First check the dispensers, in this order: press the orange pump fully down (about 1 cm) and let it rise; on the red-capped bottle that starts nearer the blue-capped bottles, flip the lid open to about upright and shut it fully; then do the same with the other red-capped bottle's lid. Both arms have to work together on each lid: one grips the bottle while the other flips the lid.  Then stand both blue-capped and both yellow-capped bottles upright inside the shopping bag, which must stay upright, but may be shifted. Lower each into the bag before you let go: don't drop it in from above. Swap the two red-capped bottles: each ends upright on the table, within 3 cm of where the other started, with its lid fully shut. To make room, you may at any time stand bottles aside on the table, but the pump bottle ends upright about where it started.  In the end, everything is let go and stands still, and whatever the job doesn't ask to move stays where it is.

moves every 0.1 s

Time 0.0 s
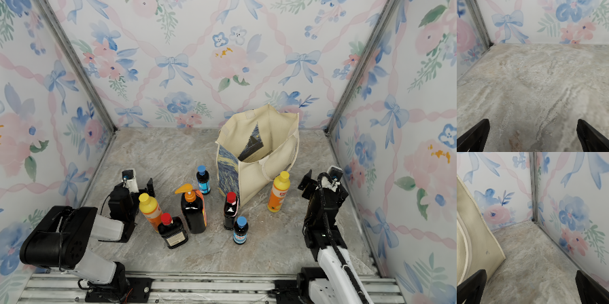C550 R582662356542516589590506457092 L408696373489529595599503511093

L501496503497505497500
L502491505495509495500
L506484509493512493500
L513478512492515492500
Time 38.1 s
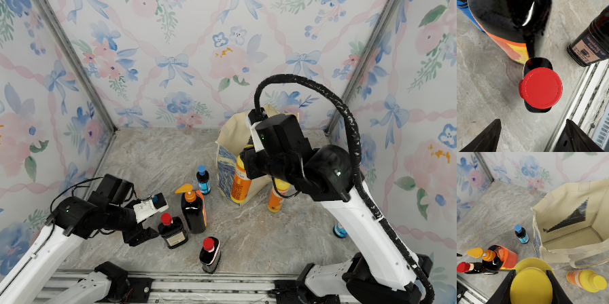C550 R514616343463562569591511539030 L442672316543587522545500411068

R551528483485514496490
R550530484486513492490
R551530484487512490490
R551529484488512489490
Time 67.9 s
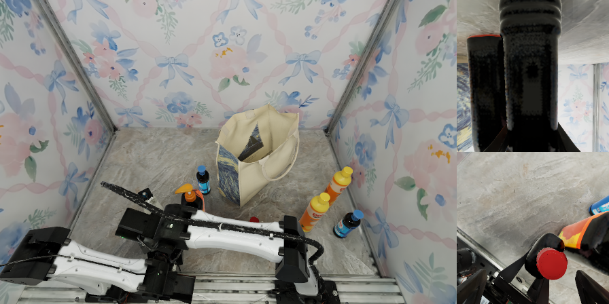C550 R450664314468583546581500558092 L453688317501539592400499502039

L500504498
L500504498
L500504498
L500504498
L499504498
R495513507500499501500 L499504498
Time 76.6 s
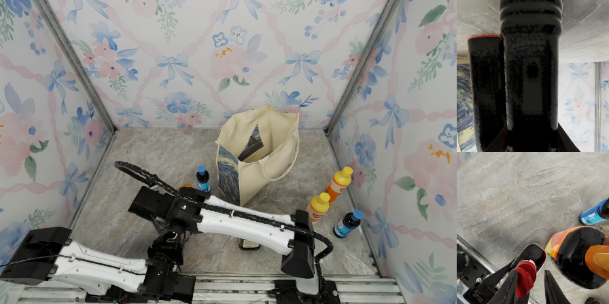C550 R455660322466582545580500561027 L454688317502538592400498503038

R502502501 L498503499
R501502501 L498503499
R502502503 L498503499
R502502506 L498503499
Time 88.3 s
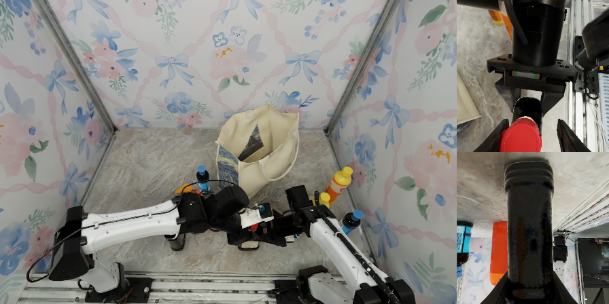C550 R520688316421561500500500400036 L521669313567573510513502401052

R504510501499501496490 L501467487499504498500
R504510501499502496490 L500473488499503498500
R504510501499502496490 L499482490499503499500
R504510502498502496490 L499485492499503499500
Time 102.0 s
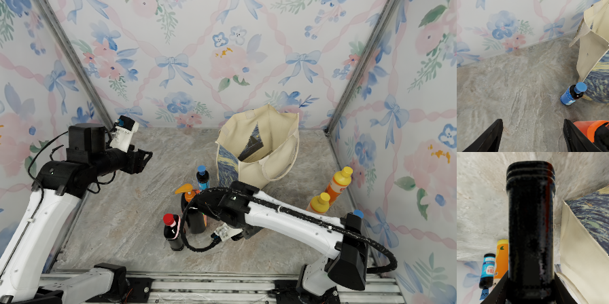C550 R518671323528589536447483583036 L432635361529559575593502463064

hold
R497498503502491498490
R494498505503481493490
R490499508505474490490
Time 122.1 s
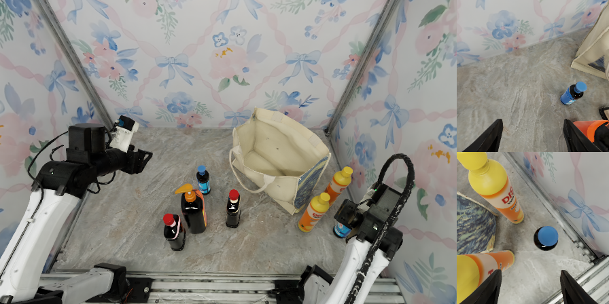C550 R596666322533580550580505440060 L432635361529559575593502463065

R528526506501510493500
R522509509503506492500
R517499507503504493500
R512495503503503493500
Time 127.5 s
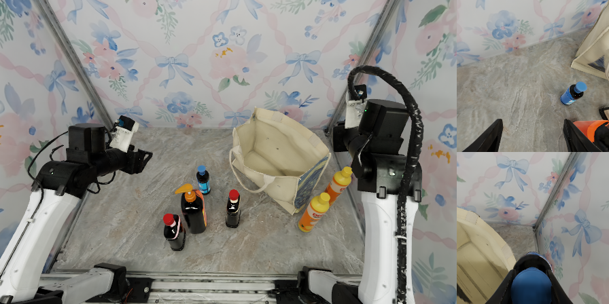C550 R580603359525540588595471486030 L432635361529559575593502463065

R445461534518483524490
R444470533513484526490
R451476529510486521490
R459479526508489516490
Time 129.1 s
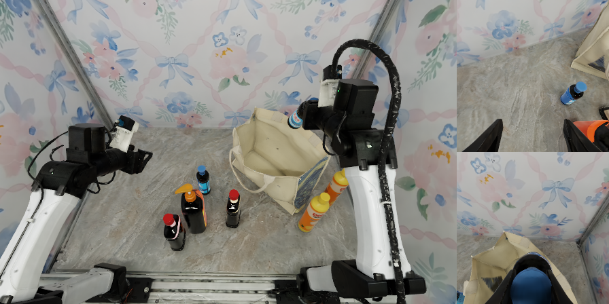C550 R557599375493536593600501507031 L432635361529559575593502463065

hold
R500504501
R500507502
R500507501
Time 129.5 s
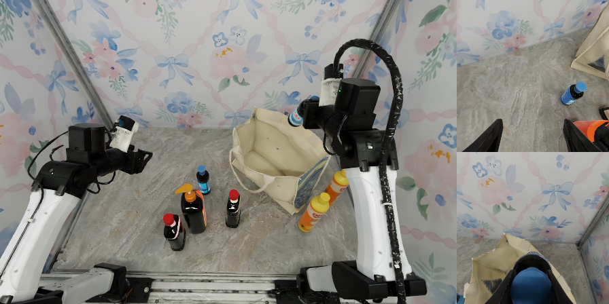C550 R557598375493534594600501507031 L432635361529559575593502463065

R500507501
R500504501
hold
hold
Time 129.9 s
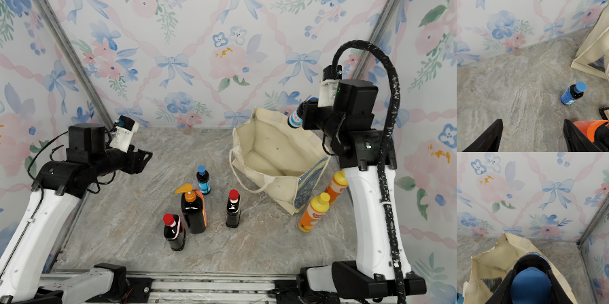C550 R557600375493535593600501507031 L432635361529559575593502463065

hold
R497514503494499500490
R493528507489498500490
R488552514481497500490
R485576520473495499490
R483596527468495497490
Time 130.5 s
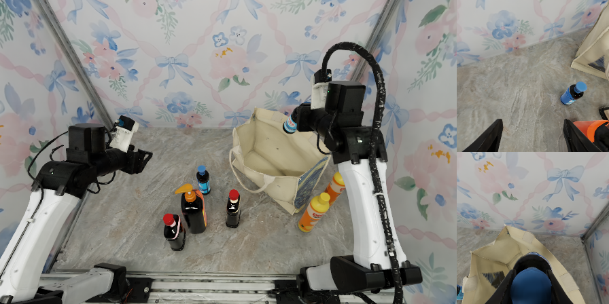C550 R554609379491545589600501510031 L432635361529559575593502463065

R481606528466494496490
R479604528470494496490
R479598527474494496490
R481590527480495496490
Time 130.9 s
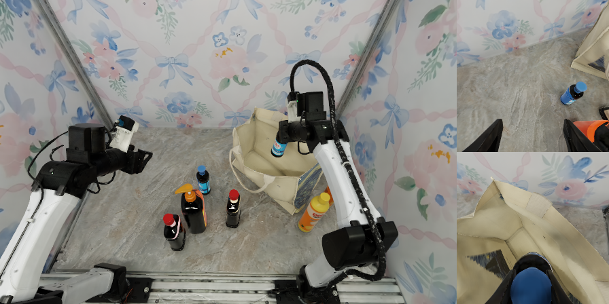C550 R548640389489570571599501515031 L432635361529559575593502463065

R483584530485495495490
R488576524489497497490
R492571518491499498490
R496559509493500499490
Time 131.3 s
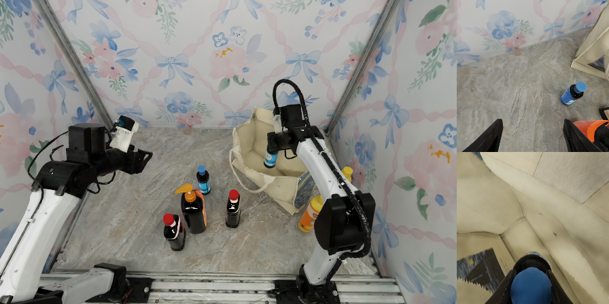C550 R544663396488577563598500518031 L432635361529559575593502463065

R498549505495500499490
R499542502496500500490
R499541500496500500490
R500539500496500500490
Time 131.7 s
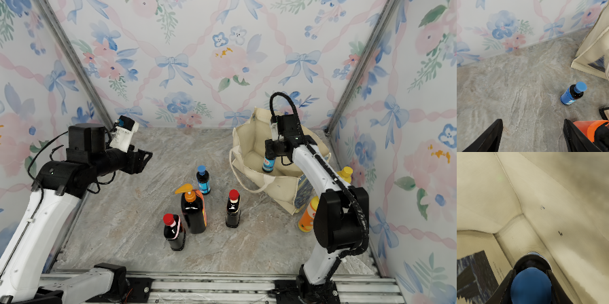C550 R543673397488577563598500518031 L432635361529559575593502463065

R500538500496500499490
R500529500496500499490
R500522499496500499490
R500517497495500499490
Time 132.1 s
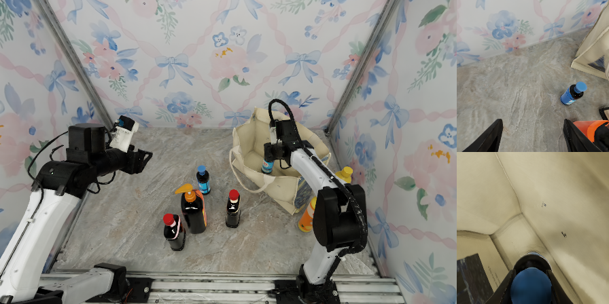C550 R543677399488576564598500518031 L432635361529559575593502463065

R501516495495500499490
R501518493493500499490
R501519492493500499490
R501517492493500499490
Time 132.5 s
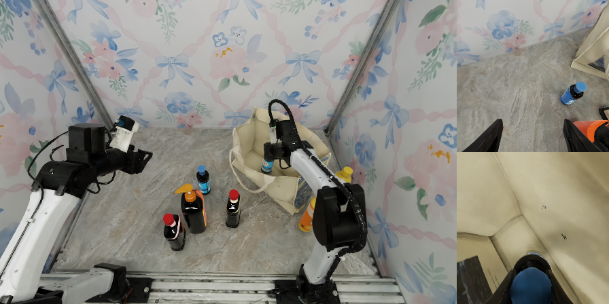C550 R543678399488576564598500518031 L432635361529559575593502463065

R501515492493500499490
R501510493495500499490
R501510493495500499490
R501510493495500499490
R501510493495500499490
R501510493495500499490
R501510493495500499490
R501509493495500500490
R501509494495500500490
R501509494495500500490
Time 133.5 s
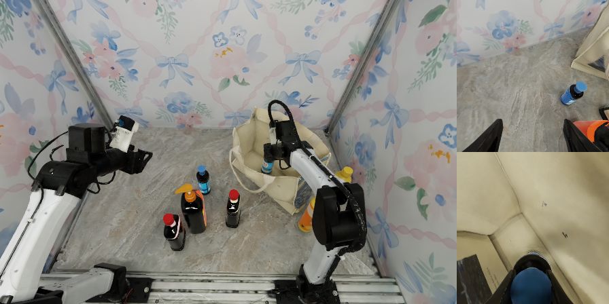C550 R543679399488576564598500518031 L432635361529559575593502463065

R501509494496500499490
R501509495496500499490
R501508496497500500490
R501508496497500500490
R500503498499500500517
R500500500500500500517
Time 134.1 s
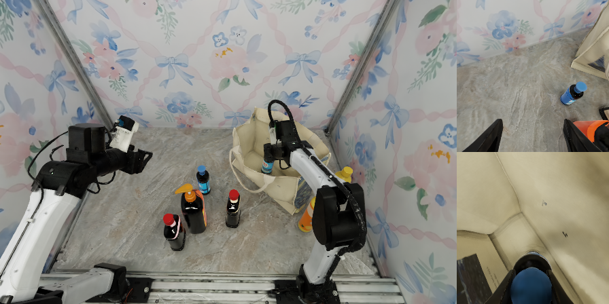C550 R543680398489578561598500518039 L432635361529559575593502463065

R500499501500500500515
R499488508506500501500
R498468512509500502500
R498456512508500502500
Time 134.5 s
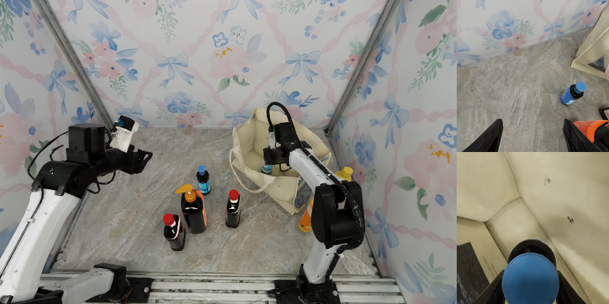C550 R544684395490583555598500518046 L432635361529559575593502463065

R498446512509500501500
R497437516512500502500
R498439513513500502500
R499441509513500502500
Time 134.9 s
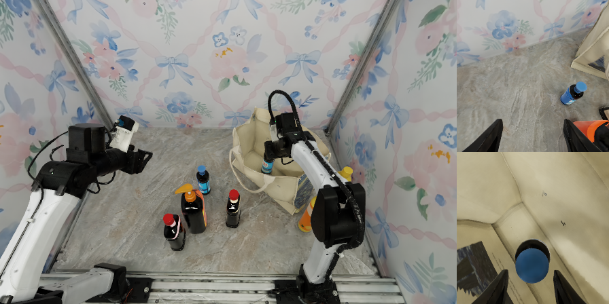C550 R543675395490583554598500518046 L432635361529559575593502463065

R501438507514500501500
R502431505516499502500
R504423502519500503500
R506418497520501503500
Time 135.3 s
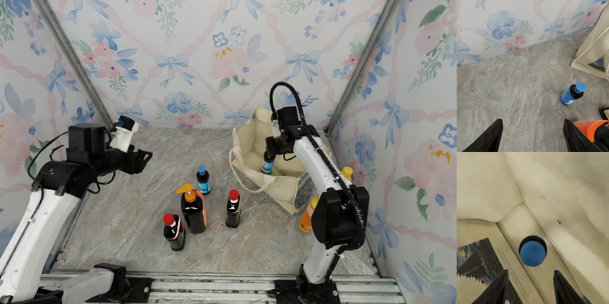C550 R544667393490584554598501518046 L432635361529559575593502463065

R507416494521501504500
R507415494521502504500
R510417493522502504500
R512419492522503504500
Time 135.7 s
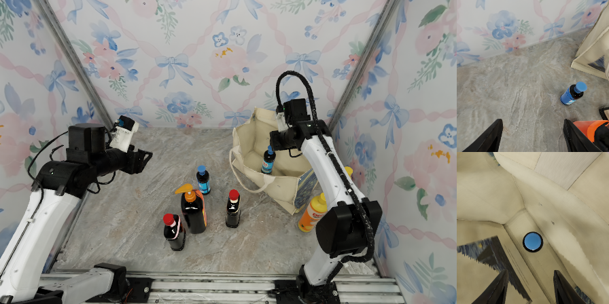C550 R545653388489580559598500518046 L432635361529559575593502463065

R514420490523503504500
R513420490523503504500
R512418490525503505506
R512417491526503505506
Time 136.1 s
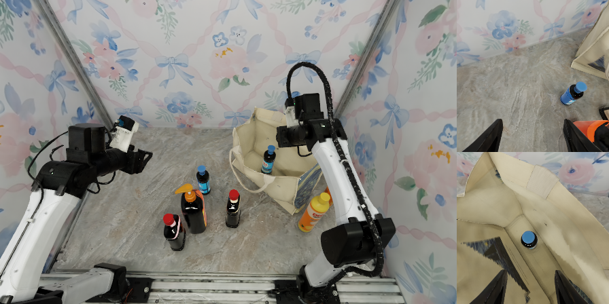C550 R549641384489575565599501515050 L432635361529559575593502463065

R512417490527504505506
R512416489528504505500
R514420482527504505500
R516425475525505504500
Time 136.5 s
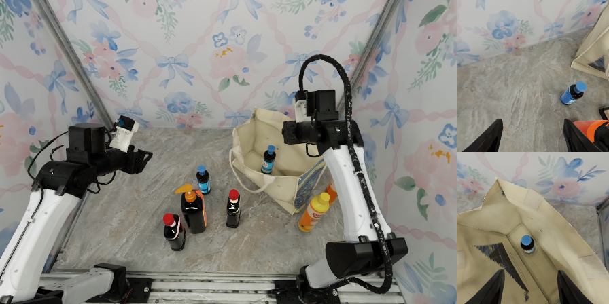C550 R552629379490567573599501513054 L432635361529559575593502463065

R522444456520506504505
R525462439515507503505
R529486425509508502500
R528500422506509502500
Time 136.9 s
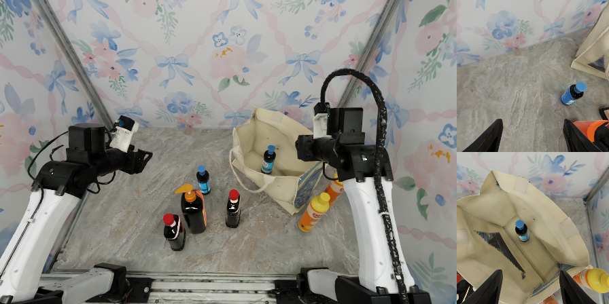C550 R560627358495566575600502505059 L432635361529559575593502463065

R525511424505510501500
R523518427505511501500
R522523431507513499500
R523527435508515498500
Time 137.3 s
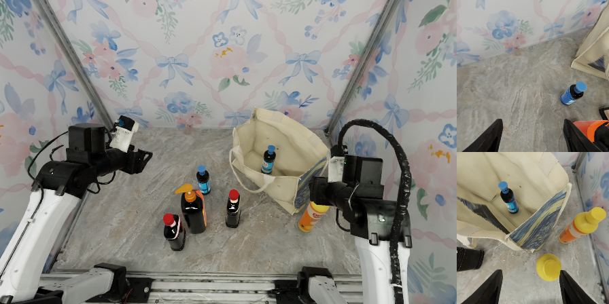C550 R567640331503572570600502493059 L432635361529559575593502463065

R520527459510514497500
R520525481511513496500
R516516510512508496500
R514504527514506497500
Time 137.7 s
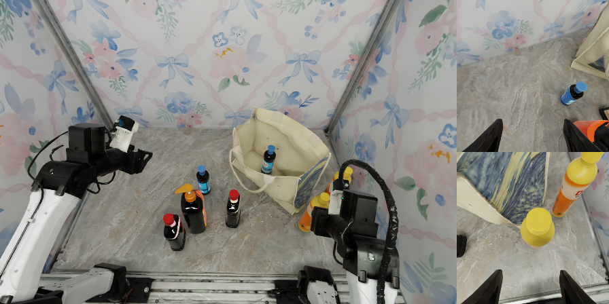C550 R570656319510576564599501484059 L432635361529559575593502463065

R511483531519503496500
R509472528521502496500
R508469523520502496500
R507471519518502496500
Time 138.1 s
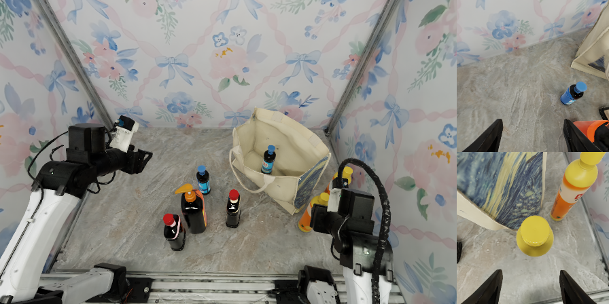C550 R572659323511575565598501482059 L432635361529559575593502463065

R506472517517501496500
R506473516517501496500
R505474515516501496500
R504478513514501497500
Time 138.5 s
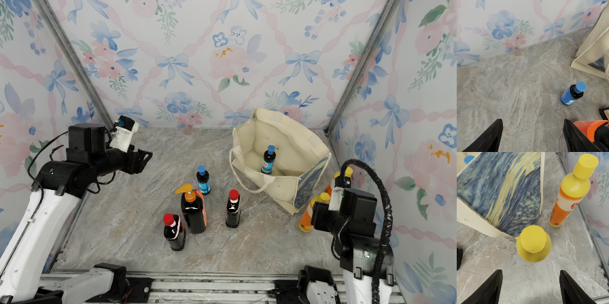C550 R572656325513570570598501481059 L432635361529559575593502463065

R503483512510500498500
R503488509507501498500
R501492507505500499500
R501495504
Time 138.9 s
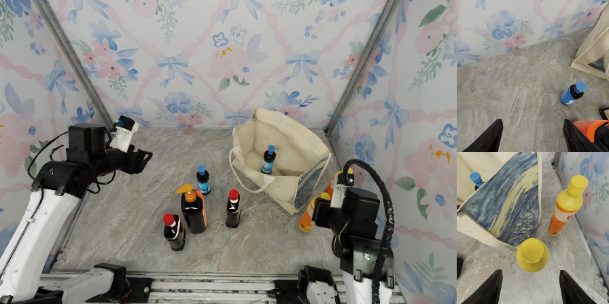C550 R573652327515564575598501480059 L432635361529559575593502463065

R500498501
hold
hold
R499502499
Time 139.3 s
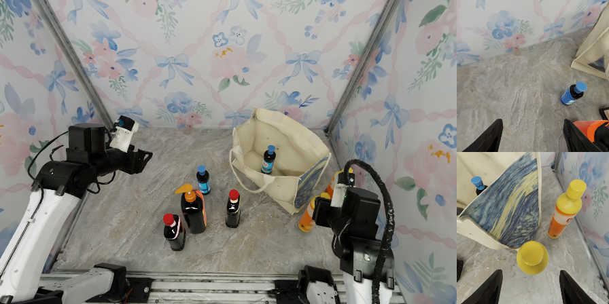C550 R573652327515563576598501480059 L432635361529559575593502463065

R500502499
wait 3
R502508506
R505514512
R506518518
R506516523
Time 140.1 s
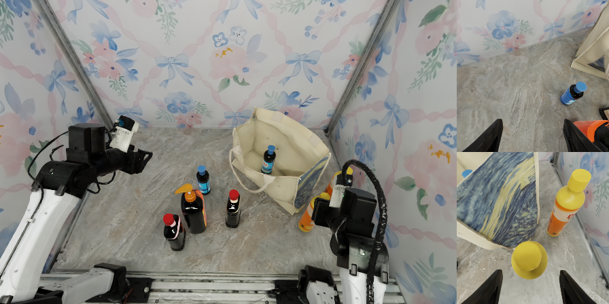C550 R575657329515565574598501479059 L432635361529559575593502463065

R504511523
R503507521
R502500515
R501497510
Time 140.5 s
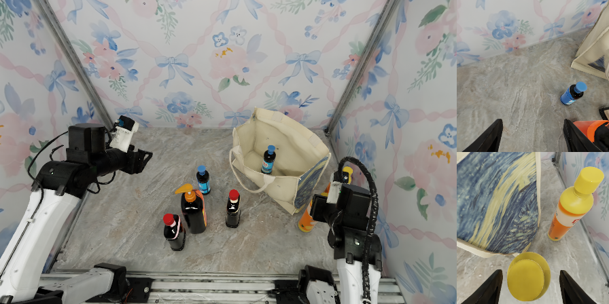C550 R576661334515565575598501480059 L432635361529559575593502463065

R501496506502499499460
R500498505501500499460
R500499504500499500461
R501500504500500500471
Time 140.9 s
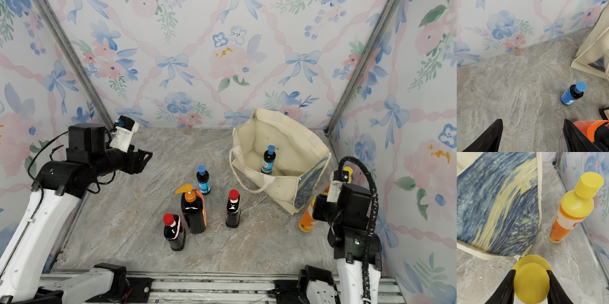C550 R576660335514564575598501480031 L432635361529559575593502463065

R501500503500500500471
R500500502500500499471
R502488506505500498490
R503476510510500497490
R503461512512500497490
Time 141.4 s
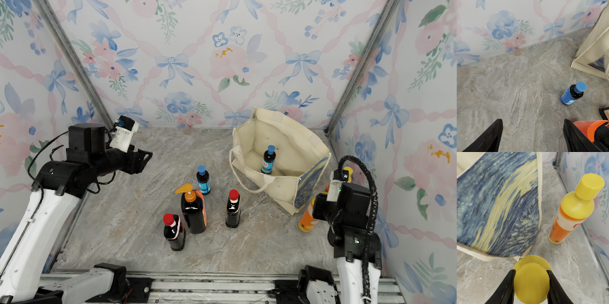C550 R576660335514564575598501481031 L432635361529559575593502463065

R503446513514500496490
R503437511514500496490
R502429508516500496490
R498428505516499496490
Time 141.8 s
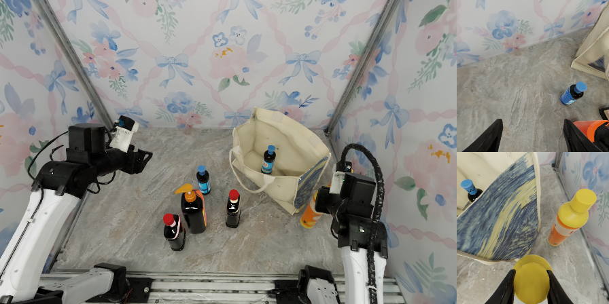C550 R576653337514565574598501480031 L432635361529559575593502463065

R494431501515497496490
R489437498513495497490
R486442496513494498490
R480441492512491498490
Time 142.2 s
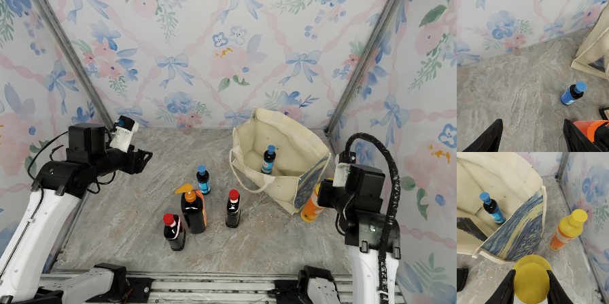C550 R573642337511564576599500486031 L432635361529559575593502463065

R475437489513489498490
R468429485515485499490
R463425482517482500490
R460426480517480503490
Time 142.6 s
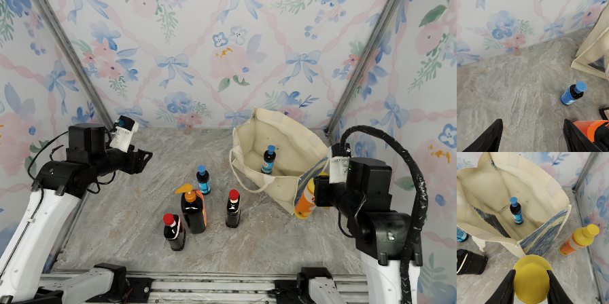C550 R561628332496560580600499505031 L432635361529559575593502463065

R460430479516479505490
R461433479516480509490
R461436481515480511490
R462434481516481514490
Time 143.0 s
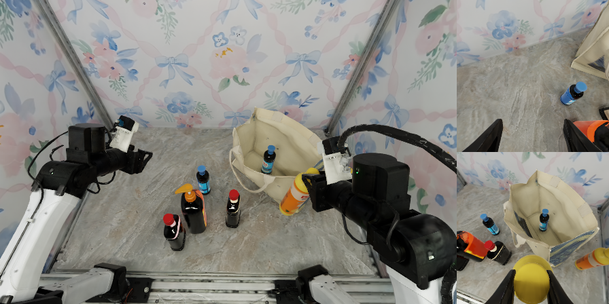C550 R548614325473555579595503531031 L432635361529559575593502463065

R464430481517482516490
R466428488520482515490
R467428494522483512490
R467442505520485508490
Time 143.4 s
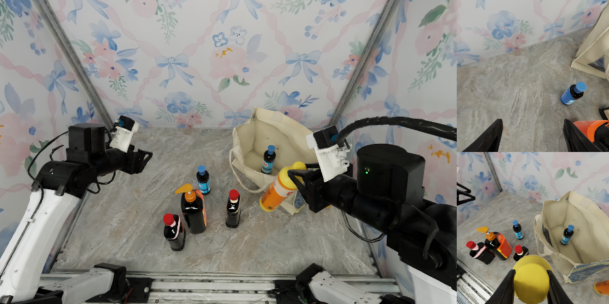C550 R536602322452548574585505552031 L432635361529559575593502463065

R464453511518486504490
R477460511515492505490
R489459507516496508490
R499455501517499511490
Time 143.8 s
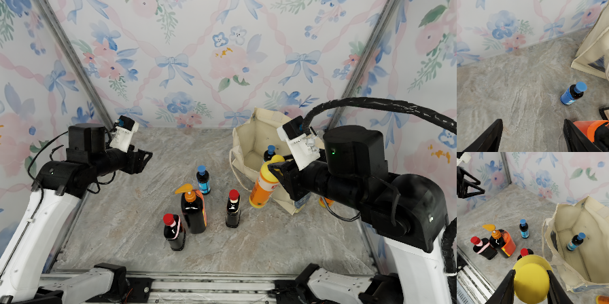C550 R526603326449553567580501560031 L432635361529559575593502463065

R504453495517500513490
R504453495517500514490
R503454497517500513490
R502457498516500513490
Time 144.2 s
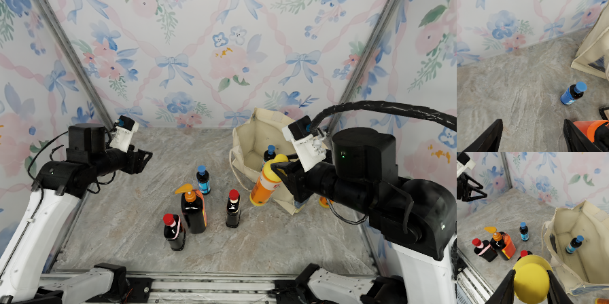C550 R528600325447548570580500561031 L432635361529559575593502463065

R500463501513500511490
R496473505510500508490
R493483508506500505490
R492490508504500503490
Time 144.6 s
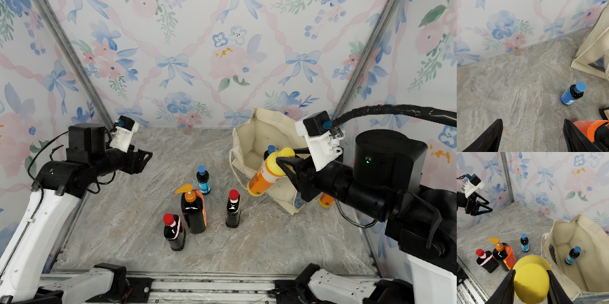C550 R529593324444538574580500561031 L432635361529559575593502463065

R495494507502500502490
R497496505
R498498503
hold
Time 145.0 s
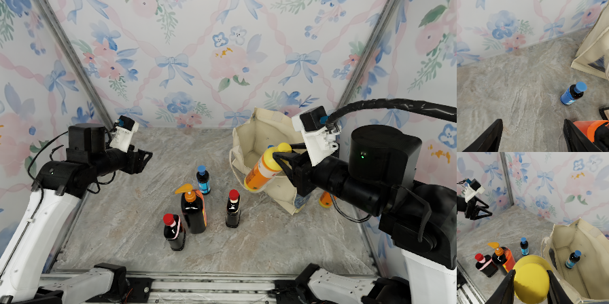C550 R527592326444536574580500560031 L432635361529559575593502463065

hold
R501500498
R501500498
R505491512502504501490
R509483525504509502490
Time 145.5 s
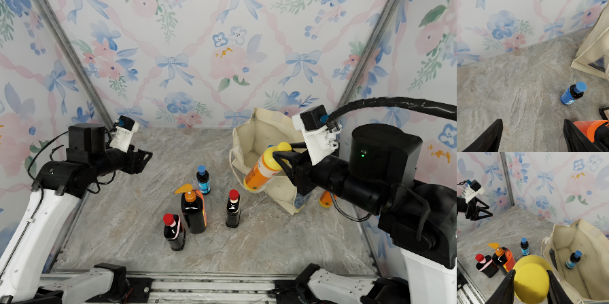C550 R528591327445536575581501559031 L432635361529559575593502463065

R521478547507515498490
R530477560508518494490
R540484570507518489490
R545493573506515484490
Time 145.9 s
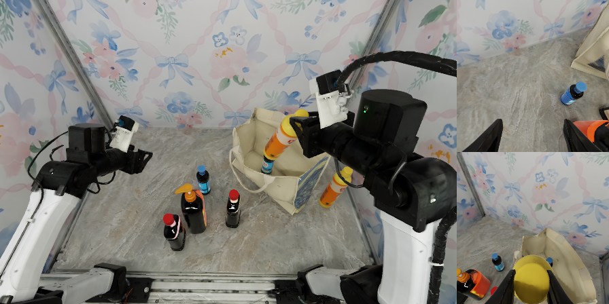C550 R540584348466533588592493538031 L432635361529559575593502463065

R537505576503507485490
R528507571502501487490
R498508562501489499490
R473508556501481509490
